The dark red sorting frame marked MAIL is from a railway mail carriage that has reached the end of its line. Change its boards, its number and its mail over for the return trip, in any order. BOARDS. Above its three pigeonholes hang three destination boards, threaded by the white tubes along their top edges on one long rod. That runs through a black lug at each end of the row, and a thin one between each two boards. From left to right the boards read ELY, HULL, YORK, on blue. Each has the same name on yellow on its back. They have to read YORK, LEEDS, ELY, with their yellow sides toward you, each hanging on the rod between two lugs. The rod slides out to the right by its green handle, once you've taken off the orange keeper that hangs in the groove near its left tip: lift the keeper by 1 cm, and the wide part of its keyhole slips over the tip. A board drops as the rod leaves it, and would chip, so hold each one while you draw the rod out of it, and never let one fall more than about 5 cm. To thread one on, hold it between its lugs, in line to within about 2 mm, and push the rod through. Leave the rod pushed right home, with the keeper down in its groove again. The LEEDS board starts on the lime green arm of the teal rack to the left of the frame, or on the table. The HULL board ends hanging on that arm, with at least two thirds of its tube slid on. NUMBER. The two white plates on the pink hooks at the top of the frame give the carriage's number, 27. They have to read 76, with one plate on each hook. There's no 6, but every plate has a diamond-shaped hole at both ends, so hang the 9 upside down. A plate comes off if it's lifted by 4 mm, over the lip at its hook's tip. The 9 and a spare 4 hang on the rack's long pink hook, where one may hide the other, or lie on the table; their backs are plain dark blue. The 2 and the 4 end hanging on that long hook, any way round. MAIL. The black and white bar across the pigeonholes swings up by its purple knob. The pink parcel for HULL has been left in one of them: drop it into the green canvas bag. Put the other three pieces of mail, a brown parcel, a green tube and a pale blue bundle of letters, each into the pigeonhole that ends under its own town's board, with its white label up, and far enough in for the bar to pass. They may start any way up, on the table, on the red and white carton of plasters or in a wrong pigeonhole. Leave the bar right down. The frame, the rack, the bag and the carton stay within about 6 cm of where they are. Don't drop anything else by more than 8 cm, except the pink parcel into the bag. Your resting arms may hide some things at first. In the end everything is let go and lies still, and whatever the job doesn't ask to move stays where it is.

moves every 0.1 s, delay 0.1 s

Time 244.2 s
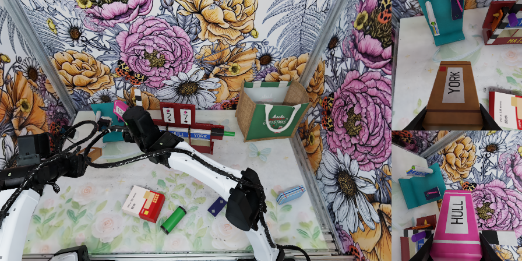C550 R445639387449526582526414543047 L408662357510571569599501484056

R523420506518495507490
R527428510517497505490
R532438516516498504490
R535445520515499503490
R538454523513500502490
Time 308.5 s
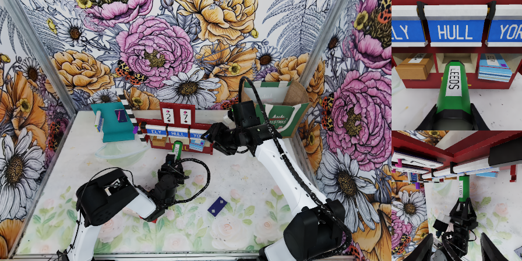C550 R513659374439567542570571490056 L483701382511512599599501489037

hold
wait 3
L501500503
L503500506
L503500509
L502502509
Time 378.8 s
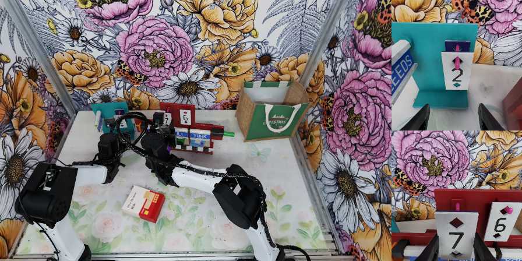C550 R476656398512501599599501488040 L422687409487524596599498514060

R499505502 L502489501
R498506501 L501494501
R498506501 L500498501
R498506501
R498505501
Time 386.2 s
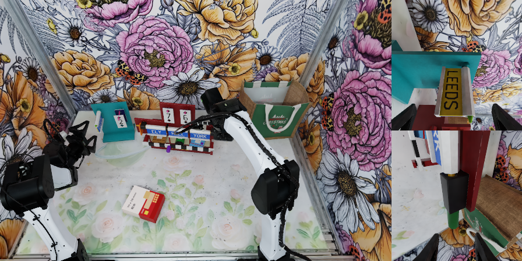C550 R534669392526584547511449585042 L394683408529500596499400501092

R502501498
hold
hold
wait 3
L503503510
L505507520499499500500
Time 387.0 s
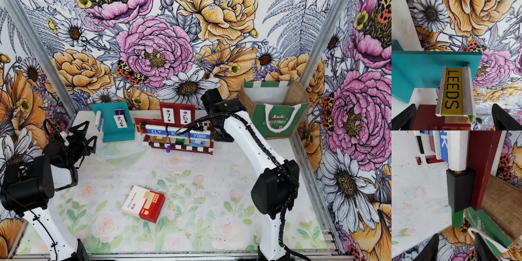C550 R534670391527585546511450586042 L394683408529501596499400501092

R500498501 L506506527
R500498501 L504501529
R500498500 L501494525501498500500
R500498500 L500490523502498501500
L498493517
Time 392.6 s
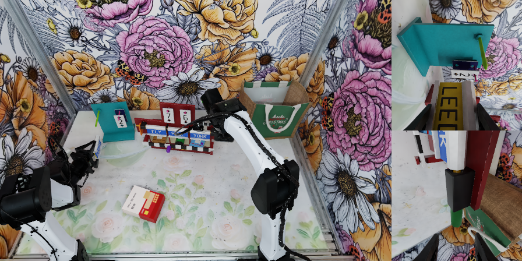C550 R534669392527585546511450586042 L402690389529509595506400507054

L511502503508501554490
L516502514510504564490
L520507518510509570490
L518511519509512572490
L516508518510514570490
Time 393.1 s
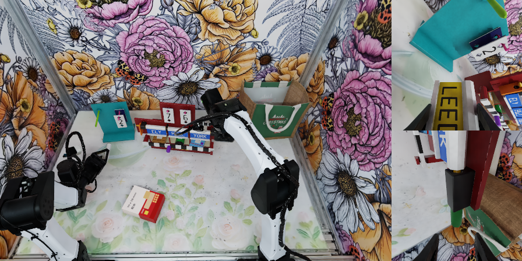C550 R534669392527585546511450586042 L410700388528527592562422504054

L517506516510516567490
L516498516511515556490
L515491518513514547490
L510489519514510535490
L507491519514507525490
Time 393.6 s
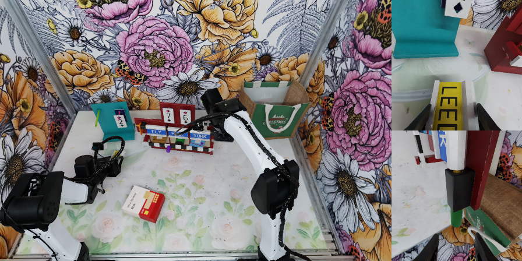C550 R534669392527585546511450586042 L419709389524542587597485480054

L503502516511504516490
L502507515509503509490
L501503514508502505490
L501497514508501502490
L501493512507500500490
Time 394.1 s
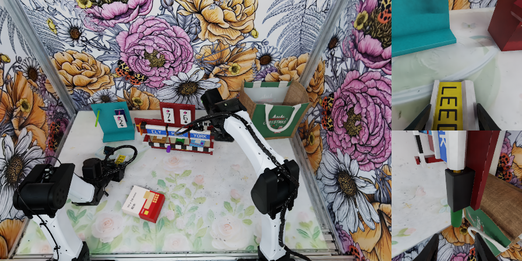C550 R534669392527585546511450586042 L420717390522546586597499476054

L501492510505500499490
L502492509504500499490
L502492509504500499490
L502492509504500499490
L502492509504500499490
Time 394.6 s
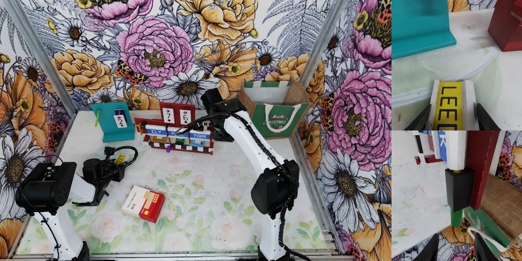C550 R534669392527585546511450586042 L420718390522544587597500475054

L502492508504500499490
L501492507503500499490
L500492506503500499490
L500492505503500499490
L500493504
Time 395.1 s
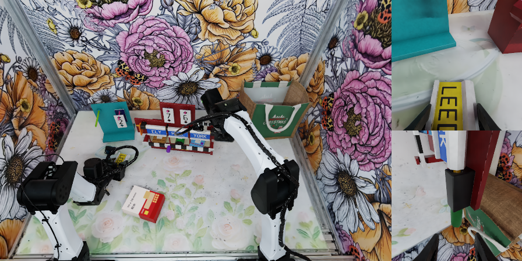C550 R534669392527585546511450586042 L420717392522543588597500475054

L500494503
L500495502
L500495502
L500496502
L500497501
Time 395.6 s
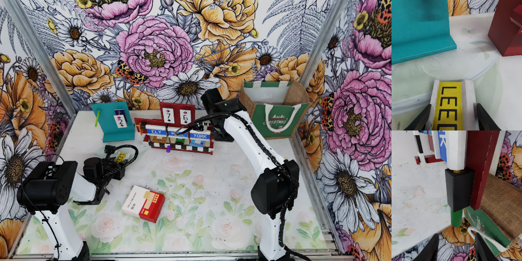C550 R534669392527585546511450586042 L420716392522542588597500476054

L500498501
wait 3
L500501499500500501490
L500503499500500502490
L500505499
L500507499
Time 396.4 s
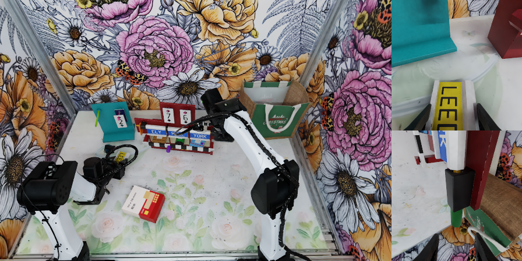C550 R534669392527585546511450586042 L420716393522541589597500476054

L500511498
L500512498498500502490
L500511497
L500507498
L500507497
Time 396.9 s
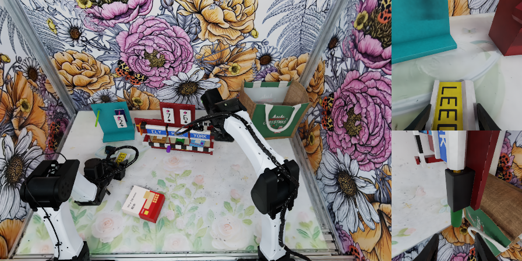C550 R534669392527585546511450586042 L420718393522541589597500476054

L500507497
L500507497
L500507497
L500507497
L500507497
L500507497
L500507497
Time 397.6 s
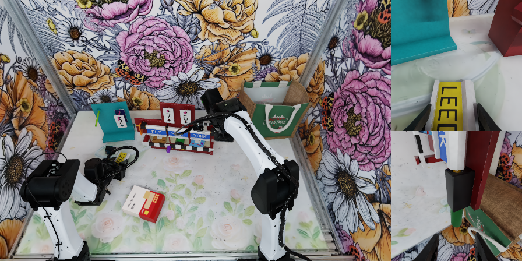C550 R534669392527585546511450586042 L420718393522540589597501475054

L500507497
L500507496
L500500500500500500490
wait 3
L500500500500500500536
L500500499500500500536
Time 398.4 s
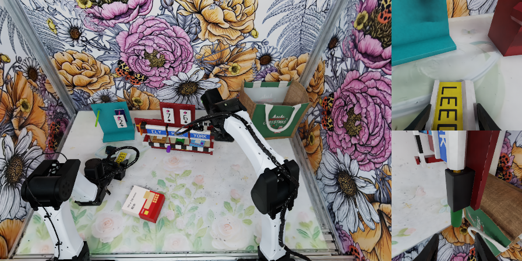C550 R534669392527585546511450586042 L420718393522540589597502475065

L500499499500500500523
L500496500
L498492494
L494489489
L489478481504498499500
L486467478508497499500
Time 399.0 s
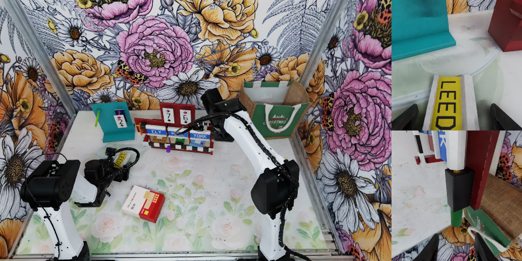C550 R534669392527585546511450586042 L420718389521543588597502475088

L486442484519492497500
L490421492529488496500
L503414503533486495500
L513415509534486494500
L534434515527490493500
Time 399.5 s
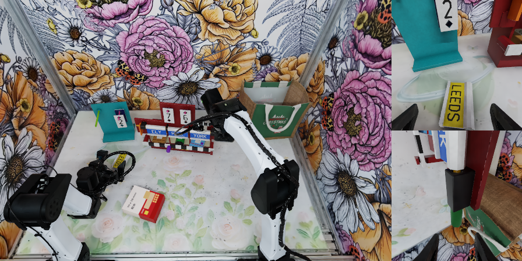C550 R534669392527585546511450586042 L421700384514521597599506485088

L545451518520492492500
L549461520515496492460
L546470518511497492460
L529477519508496493460
L517480523507496493480
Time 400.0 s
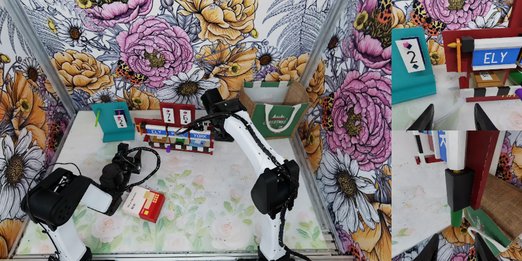C550 R534669392527585546511450586042 L444689390516505599599504484041

L504484523506495494489
L497487520505496495500
L495490512503497496500
L495490508503498496500
L494490505503498496500
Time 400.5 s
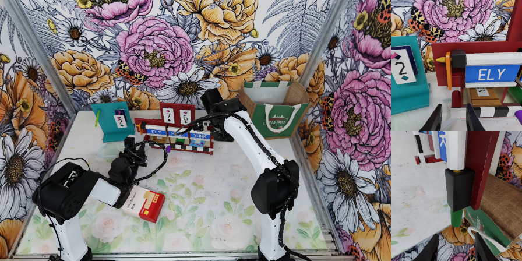C550 R534669392527585546511450586042 L446687395514502599599503486030

L494490505503498496500
L494490505503498496500
L494490505503498496500
L495491505502498497500
L498493503502499498500
L499495501
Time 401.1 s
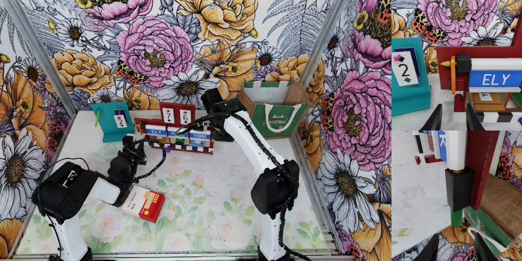C550 R534669392527585546511450586042 L445686397512501599599500488030

L500497500
L500497500
L500497500
L500497500
L500498500
L500498500
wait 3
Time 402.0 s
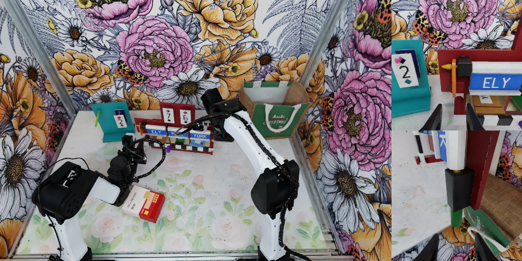C550 R534669392527585546511450586042 L445685397512500599599500488030

hold
L501501510
L503503520499501501500
L503504525
L504511524496502502500
L506515520495502502500
L507515519495502502500
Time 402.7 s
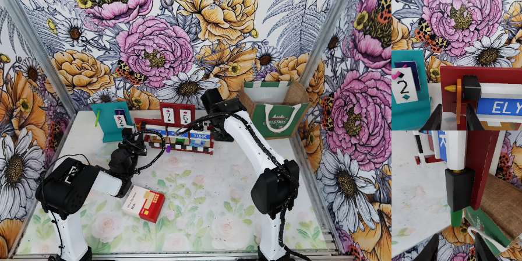C550 R534669392527585546511450586042 L444682405510496599600499490030

L506513513496502501500
L505512506496502501500
L504510502497502501500
L504510501497502501500
L504510501497502501500
L504510501497502501500
L504510501497502501500
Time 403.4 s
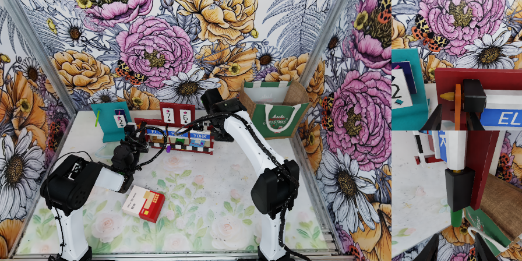C550 R534669392527585546511450586042 L445683408510497599599499490030

L503509500497502501500
L502506500
L501502500
hold
hold
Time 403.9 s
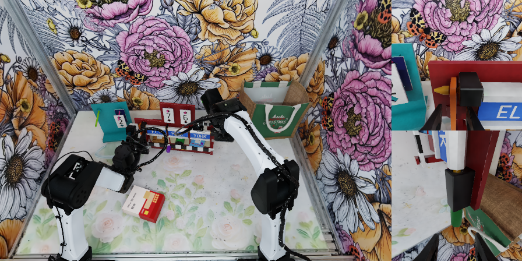C550 R534669392527585546511450586042 L446685409512500599599500488030

L499499500500500500476
L499499500500500500476
L499499500500500500489
hold
hold
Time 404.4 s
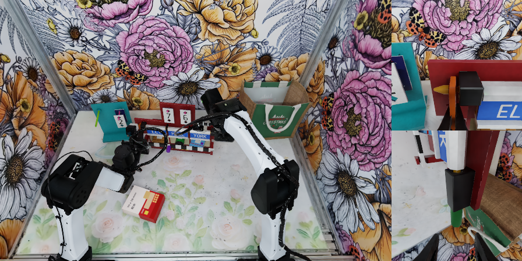C550 R534669392527585546511450586042 L446685409512500599599500488005

hold
L499499500500499500496
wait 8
L500494499
L499490499
L499490499
L499490500
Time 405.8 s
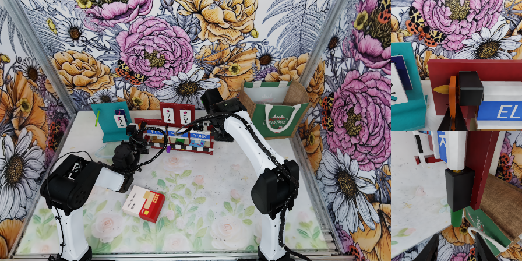C550 R534669392527585546511450586042 L446685408512502599599500488004

L500490500
L500490500
L500490500
L500490500
L500491500
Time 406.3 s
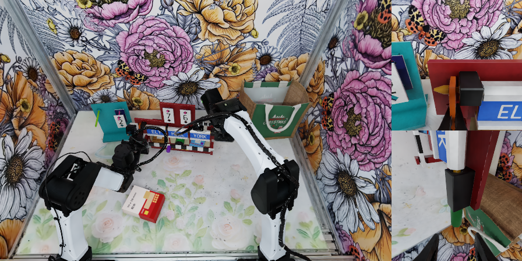C550 R534669392527585546511450586042 L446685408512502599599500488004

L500491500
L500493500
L500494499
L500495499
L500496500
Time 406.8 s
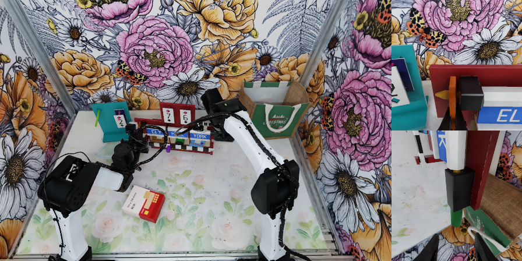C550 R534669392527585546511450586042 L446683409512501599599500488004

hold
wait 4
L499501500
L497501500500502500497
L493502500
L490502500
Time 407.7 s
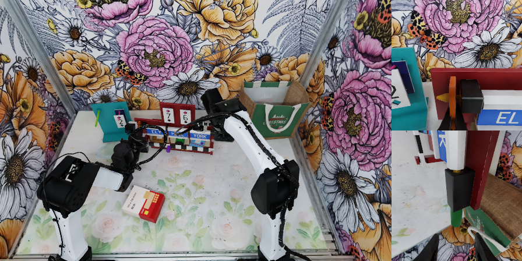C550 R534669392527585546511450586042 L446683409512500599599500488004

L488503499499500500497
L490505498
L490503498
L489501499499501500497
L492502498
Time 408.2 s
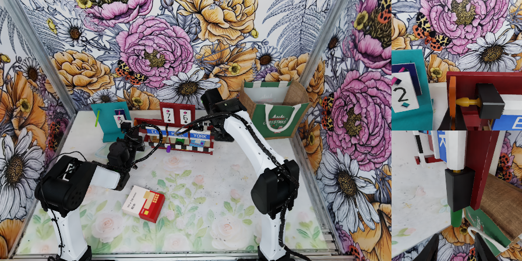C550 R534669392527585546511450586042 L441681410511499599599499489004

L497505497
L500507496
L501507496
L501507496
L501507496
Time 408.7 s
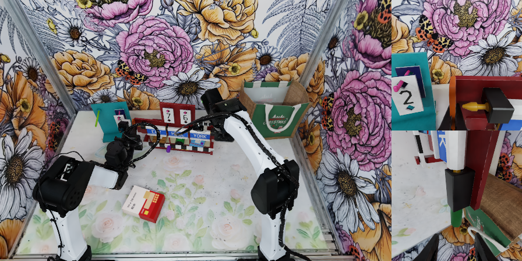C550 R534669392527585546511450586042 L440681410511498599599499489004

L500506497
L500505498
L499503499
L499503500
L499502500
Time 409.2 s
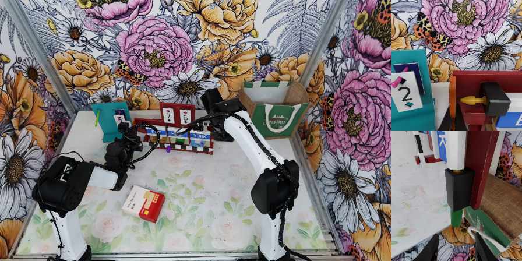C550 R534669392527585546511450586042 L440682409512500599599499488004

L500502500
hold
hold
hold
hold
hold
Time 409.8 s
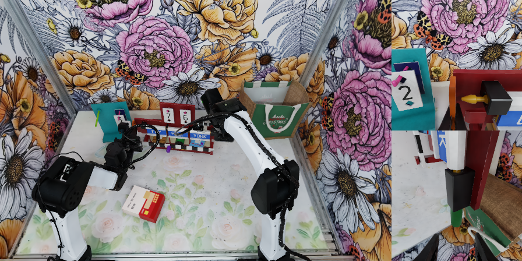C550 R534669392527585546511450586042 L440682409512500599599499488004

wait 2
L493505489498500501497
L487511477495501501497
L480526466485500503497
L478536462478500505497
L480538458472500506497
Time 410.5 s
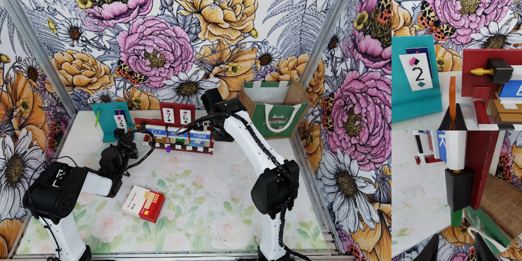C550 R534669392527585546511450586042 L435687401511509599599500489004

L482539455468500506497
L482540452465499506497
L482542450463499505497
L482548453459498505497
L481551455456498505497
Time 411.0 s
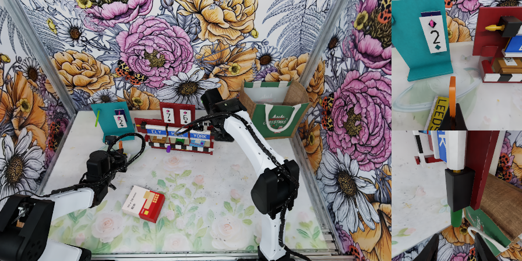C550 R534669392527585546511450586042 L427692385508540591599503490004

L481555455451498505497
L481553454449497505497
L482545447448496503497
L482542440446496503497
L483530436448495501497
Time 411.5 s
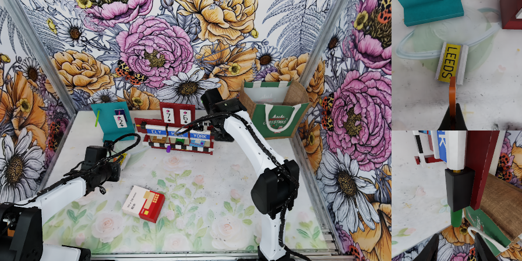C550 R534669392527585546511450586042 L420705372501581559600504493004

L484518437451495500497
L487508445459495499497
L489502453466495499497
L492506465475496499497
L494511477481497499497
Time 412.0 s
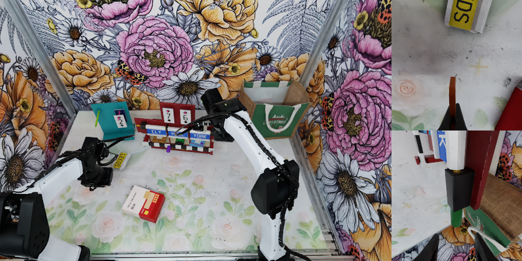C550 R534669392527585546511450586042 L414707357498598519600502499004

L497522482485498499497
L498529485487499499497
L499528485489499499497
L499527484489499499497
L500519488492499500497
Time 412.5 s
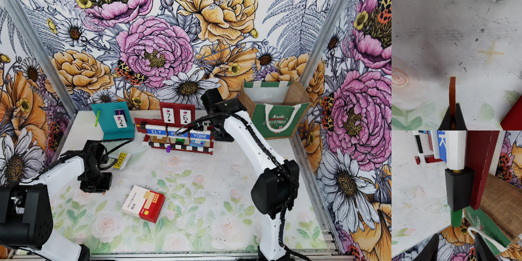C550 R534669392527585546511450586042 L412714351499600505600501501004

L500513492494500500497
L500509493494500500497
L500508493494500500497
L500508492494500500497
L500508492494500500497
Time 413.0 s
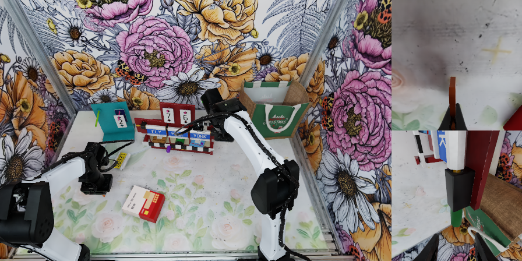C550 R534669392527585546511450586042 L412716351499600504600501501004

L500507493495500500497
L500504495496500500497
L500502496
L500501497
hold
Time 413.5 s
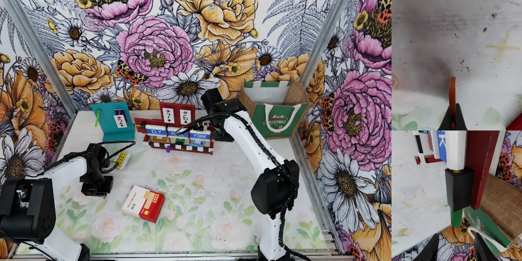C550 R534669392527585546511450586042 L412717349499600500600501501004

hold
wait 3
L500502502
L500505504501500500497
L500505504
L500506504
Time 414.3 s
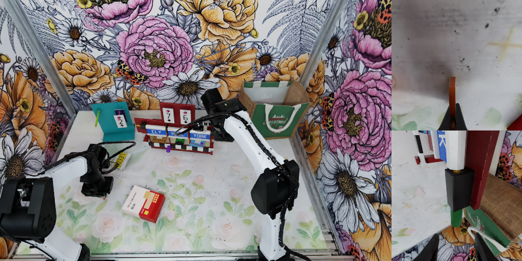C550 R534669392527585546510450586042 L412718349499600499600501501004

L500506503
L500508501
L500509498
L500500500
L500500500
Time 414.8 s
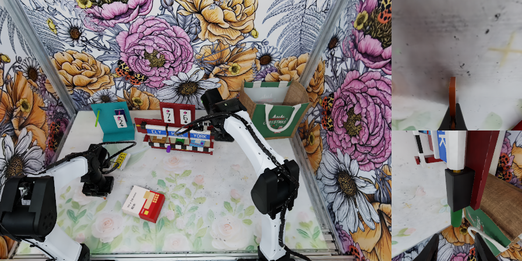C550 R534669392527585546510450586042 L412719350499600500600501501004

L500499500
hold
R502507508502500501500
R503514515504500502500
R505520516503500502500
R506521516
R506517513501500501500
R505517509
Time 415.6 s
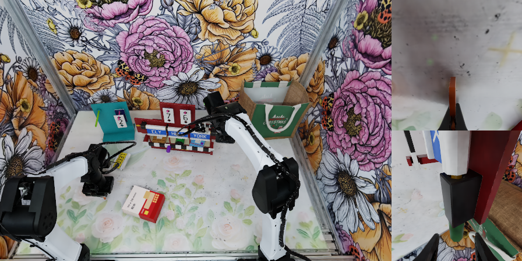C550 R537676395527584547511449585042 L412719350499600500600501501004

R503513506
R501511504
R500505504
R499504503
R500505502
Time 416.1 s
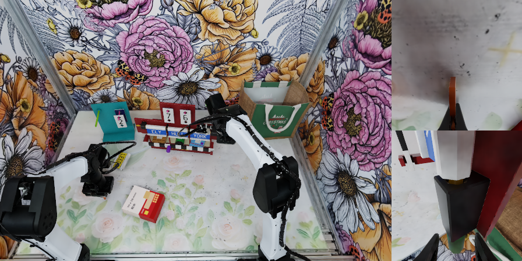C550 R538678396527584547511449585042 L412719350499600500600501501004

R500505502
R500505501
R500503501
R500503500
R500502500
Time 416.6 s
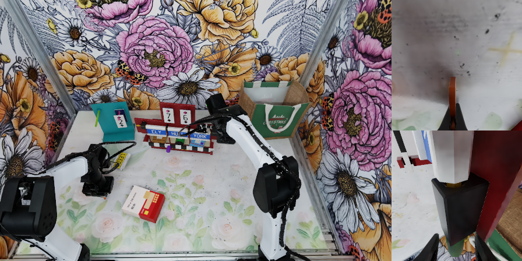C550 R538678397526584547511448585042 L412719350499600500600501501004

R500502500
hold
R500501500499500500466
R500501500499500500466
R500501500499500500483
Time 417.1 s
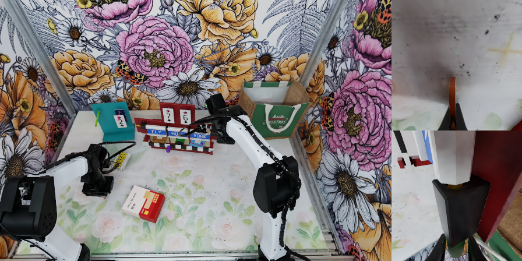C550 R538679397526584547511449585017 L412719350499600500600501501004

R500501500499500500491
R500501500499500500491
R500501500499500500491
hold
hold
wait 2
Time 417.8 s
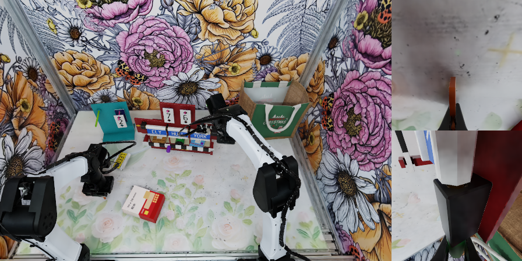C550 R538679397526585547511449586017 L412719350499600500600501501004

hold
L500500500500500500536
L500499500500500500536
L500499497499500500524
L500499493497500500500
L500490490496500500500
